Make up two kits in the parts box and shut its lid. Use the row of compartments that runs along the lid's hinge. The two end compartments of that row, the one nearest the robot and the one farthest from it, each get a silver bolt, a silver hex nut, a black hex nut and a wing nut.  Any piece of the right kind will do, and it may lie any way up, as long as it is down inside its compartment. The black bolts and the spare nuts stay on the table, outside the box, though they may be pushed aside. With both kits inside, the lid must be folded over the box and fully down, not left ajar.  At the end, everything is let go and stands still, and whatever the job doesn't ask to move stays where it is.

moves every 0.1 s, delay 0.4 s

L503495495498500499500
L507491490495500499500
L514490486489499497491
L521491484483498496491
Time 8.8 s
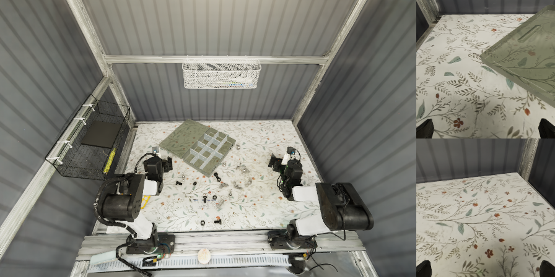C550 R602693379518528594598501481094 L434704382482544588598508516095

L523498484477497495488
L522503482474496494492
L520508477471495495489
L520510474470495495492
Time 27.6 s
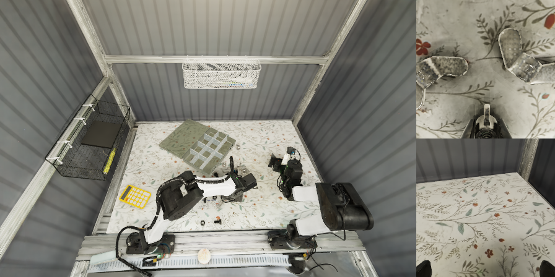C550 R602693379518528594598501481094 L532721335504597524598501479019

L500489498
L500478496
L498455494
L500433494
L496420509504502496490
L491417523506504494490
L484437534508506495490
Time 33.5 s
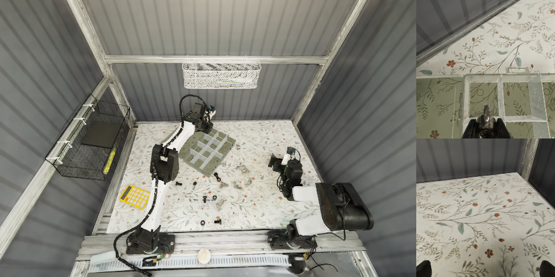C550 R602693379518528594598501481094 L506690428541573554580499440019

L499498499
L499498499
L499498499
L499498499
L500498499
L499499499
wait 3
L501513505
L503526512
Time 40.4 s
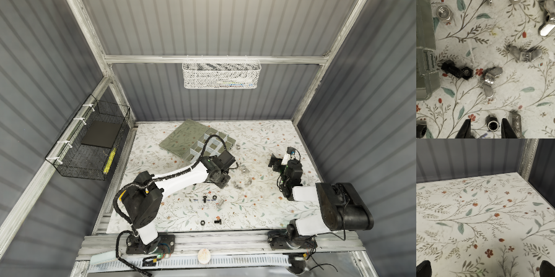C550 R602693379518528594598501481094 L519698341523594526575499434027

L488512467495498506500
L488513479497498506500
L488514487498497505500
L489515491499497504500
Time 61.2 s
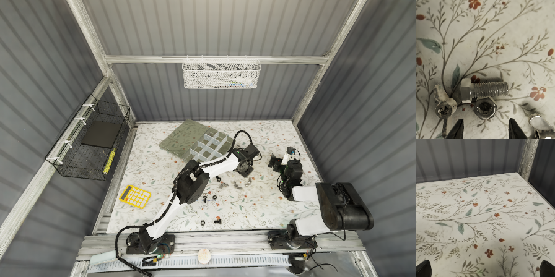C550 R602693379518528594598501481094 L554715367530592526565500424040

L502514503
L501512502
L500509502
L500507501
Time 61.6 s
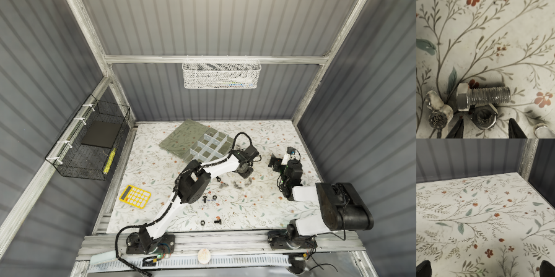C550 R602693379518528594598501481094 L554718368530592526565500424040

L500506501
L499506501
L499506501
L499506501
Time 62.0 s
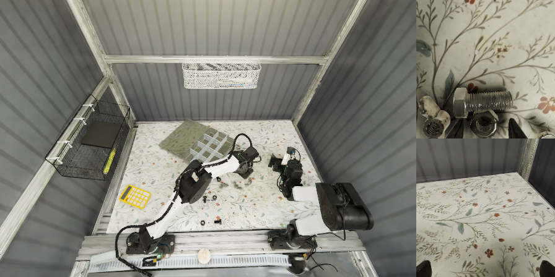C550 R602693379518528594598501481094 L554720368530592526565500424040

L499505501
L500502501499500501460
L500499500500500500460
L500499501500500500477
L500499501500500500476
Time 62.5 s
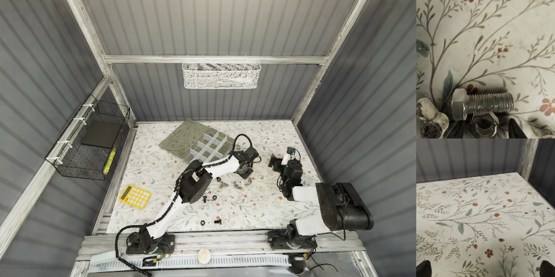C550 R602693379518528594598501481094 L554721368530592526565500424040

L500499500500500500476
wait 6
L498488499
L497478497
L493457494
L489437492
L482420502503498498490
L487425506504499495490
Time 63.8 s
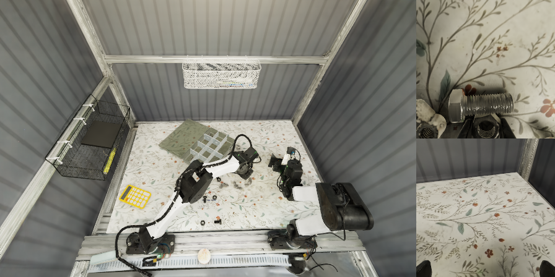C550 R602693379518528594598501481094 L554721368530592525565500424025

L482423514506498494490
L475442523506497494490
L469456531506497495490
L468463535506497494490
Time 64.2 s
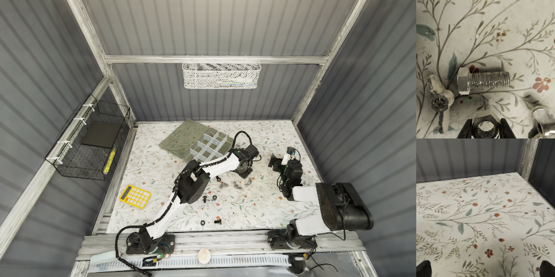C550 R602693379518528594598501481094 L551710366528593524565500424025

L469468536507498494490
L472471534507499493490
L476471535508500492490
L486471524508501492490
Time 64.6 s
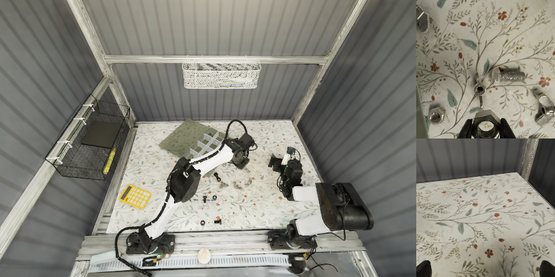C550 R602693379518528594598501481094 L543700375529591529570501428025

L487469525509501492490
L485468528509501492490
L481467534510500491490
L485468528509500492490
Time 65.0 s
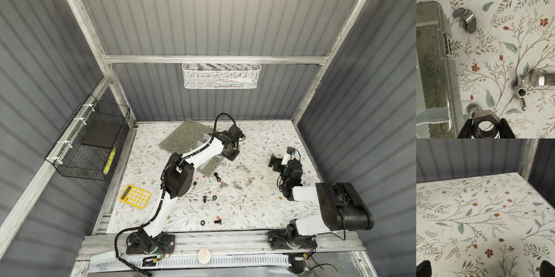C550 R602693379518528594598501481094 L533700386529590532573501432025

L484467531510499492490
L485467531510500492490
L483466536511500491490
L489467530510501491490
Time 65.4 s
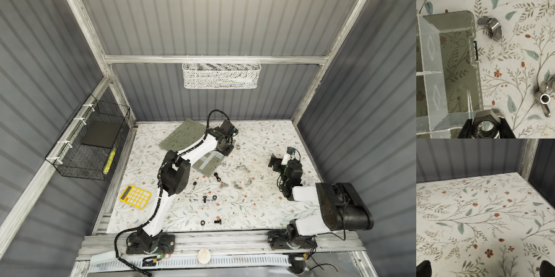C550 R602693379518528594598501481094 L526699394531588536575501434025

L487467534511500491490
L487470536511500492490
L485471540511500492490
L490476533509500493490
